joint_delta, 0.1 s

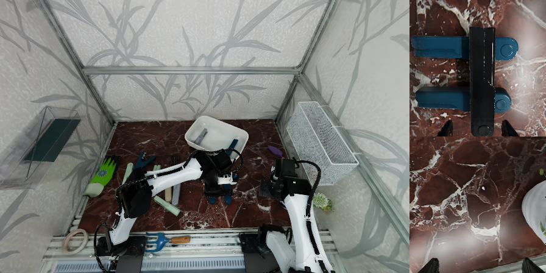R joints -9 51 48 -68 2 5, 176 -339 154, 31 -8 -95, -25 -97 0, 70. L joints -59 122 105 -60 6 27, 221 -103 104, 3 -23 -97, -100 -4 -2, 42. Camera -108 -38 891, 63 -2 -78, -2 -100 1

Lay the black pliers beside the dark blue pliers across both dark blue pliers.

R754547493549584733501 L588339322544521477504
